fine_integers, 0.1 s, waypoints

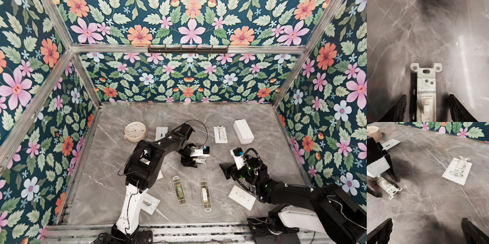R 281 -173 78, 79 37 -48, 42 -91 -1, 91. L 329 -20 16, -12 -53 -84, -98 19 2, 56. Camera -108 106 923, 61 -8 -79, -11 -99 2
28112,-17312,7850,-24675,-5409,-14507,9112,32890,-1985,1637,16901,-20400,4707,5648

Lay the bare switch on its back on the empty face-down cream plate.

28036,-17298,7864,-24687,-5364,-14527,9156,33080,-2031,2011,16893,-20473,4823,0
